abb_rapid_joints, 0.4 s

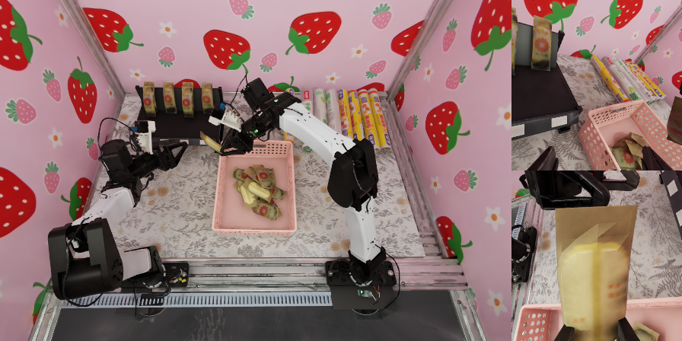R joints 39 121 114 -54 -45 -27, 319 95 206, -17 77 -61, 94 -6 -34, 32. L joints 11 70 30 22 51 -14, 343 241 196, 73 -65 -19, -51 -71 48, 66. Camera -167 -3 889, 51 1 -86, -1 -100 -1
T_ROB_R: MoveAbsJ [38.8,121.0,113.5,-53.9,-45.2,-27.4], vmax, fine, tool0;
T_ROB_R: g_MoveTo 31.5;
T_ROB_L: MoveAbsJ [11.4,70.5,30.1,22.2,51.5,-14.3], vmax, fine, tool0;
T_ROB_L: g_MoveTo 66.1;

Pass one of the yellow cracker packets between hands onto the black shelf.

T_ROB_R: MoveAbsJ [36.9,130.3,122.9,-51.0,-62.5,-26.0], vmax, fine, tool0;
T_ROB_R: g_MoveTo 30.1;
T_ROB_L: MoveAbsJ [11.3,71.8,32.2,34.5,63.8,-26.3], vmax, fine, tool0;
T_ROB_L: g_MoveTo 65.2;
